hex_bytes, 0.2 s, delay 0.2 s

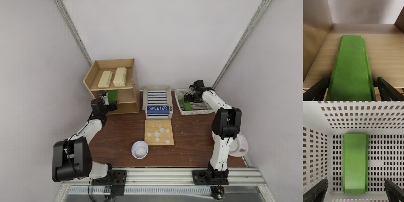R 329 689 574, -2 90 44, 100 0 4, 89. L -327 606 500, -5 40 92, 100 0 6, 87. Camera 795, -1 77 64, 100 1 0

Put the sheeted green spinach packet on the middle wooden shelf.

8008008008008008000047AC80A71D80383C80E070
